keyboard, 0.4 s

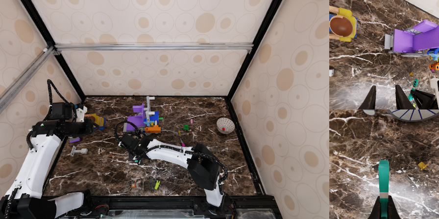R -138 789 341, -22 91 34, 97 16 19, 10. L -341 645 411, 27 80 53, 92 -39 11, 29. Camera 888, 1 77 64, 100 -1 0

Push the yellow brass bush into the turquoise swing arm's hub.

R> d3 r45 w29 i19 q25 j3 x6 L> d49 r24 w5 k21 q2 l24 x5
